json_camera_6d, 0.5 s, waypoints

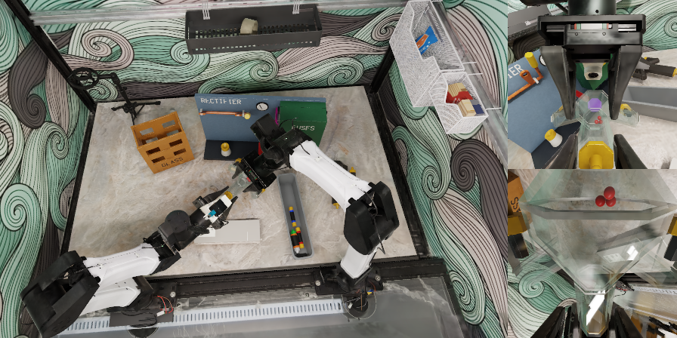R -36 39 891, -63 48 61, 63 78 3, 43. L -70 73 876, 69 -60 41, 64 77 5, 34. Camera 992, -1 -46 -89
{"right": {"position": [-0.036, 0.039, 0.891], "rotation": [0.462, -0.404, 0.790, 0.627, 0.778, 0.031], "gripper": 0.043}, "left": {"position": [-0.070, 0.073, 0.876], "rotation": [0.349, -0.230, -0.908, 0.637, 0.769, 0.050], "gripper": 0.034}}

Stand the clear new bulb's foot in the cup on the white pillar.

{"right": {"position": [-0.042, 0.046, 0.902], "rotation": [0.468, -0.422, 0.776, 0.631, 0.775, 0.041], "gripper": 0.043}, "left": {"position": [-0.070, 0.073, 0.876], "rotation": [0.349, -0.230, -0.909, 0.637, 0.769, 0.050], "gripper": 0.023}}
